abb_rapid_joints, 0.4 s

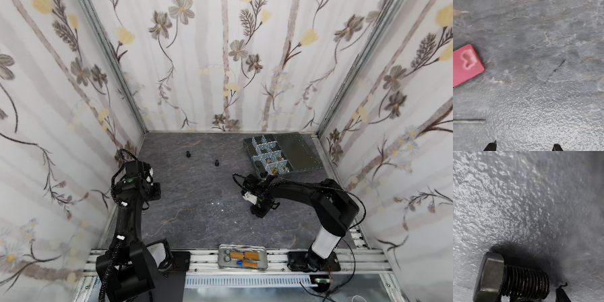R joints 44 102 59 -51 1 -3, 203 -111 18, -4 -6 -100, 73 -68 2, 36. L joints 20 64 50 -55 5 8, 237 376 137, 37 5 -93, 17 -98 1, 40. Camera -130 69 884, 63 -1 -77, 0 -100 2
T_ROB_R: MoveAbsJ [43.7,101.7,59.3,-50.9,1.2,-3.1], vmax, fine, tool0;
T_ROB_R: g_MoveTo 35.5;
T_ROB_L: MoveAbsJ [20.4,64.4,50.4,-54.5,5.3,7.6], vmax, fine, tool0;
T_ROB_L: g_MoveTo 40.0;

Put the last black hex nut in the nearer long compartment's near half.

T_ROB_R: MoveAbsJ [43.7,103.4,60.8,-52.4,1.3,-3.0], vmax, fine, tool0;
T_ROB_R: g_MoveTo 36.1;
T_ROB_L: g_MoveTo 40.1;
